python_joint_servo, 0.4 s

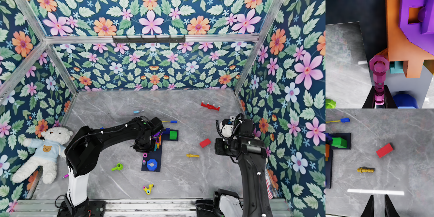R joints -13 54 54 -64 -17 -6, 218 -306 179, 45 18 -88, 0 -98 -20, 16. L joints -47 117 86 -59 -2 -38, 263 33 38, 1 3 -100, -16 -99 -3, 13. Camera -119 -67 883, 62 1 -78, 0 -100 -1
right.servo_j([-0.227, 0.943, 0.936, -1.119, -0.294, -0.108])
right.gripper.move(0.016)
left.servo_j([-0.815, 2.036, 1.493, -1.027, -0.027, -0.660])
left.gripper.move(0.013)

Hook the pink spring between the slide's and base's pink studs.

right.gripper.move(0.015)
left.servo_j([-0.799, 2.069, 1.553, -1.120, 0.038, -0.648])
left.gripper.move(0.000)
